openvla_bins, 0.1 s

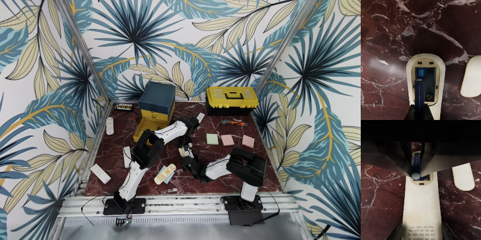R 31 229 938, -31 -24 92, 93 -27 24, 43. L 4 163 949, -11 56 82, 93 -23 28, 9. Camera 901, 5 -60 -80

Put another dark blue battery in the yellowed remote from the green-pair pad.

128 128 128 128 128 128 0 128 128 128 128 129 128 8
